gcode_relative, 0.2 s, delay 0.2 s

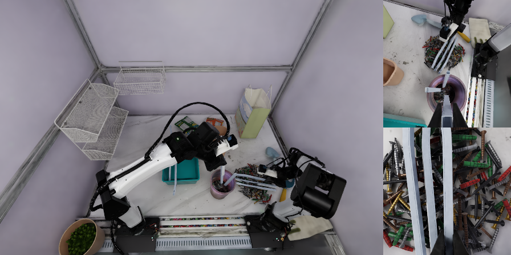R 195 -355 47, 11 41 -90, 96 -27 0, 9. L 176 -79 303, 6 -69 -72, -97 -21 12, 9. Camera -127 53 877, 65 -1 -76, -2 -100 0

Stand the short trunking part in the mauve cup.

T1 G91 G1 X-0.2 Y0.3 Z0.2 A0.0 B0.0 C0.0 S7.6
T2 G91 G1 X0.0 Y0.0 Z0.0 A0.0 B0.0 C0.0 S7.7
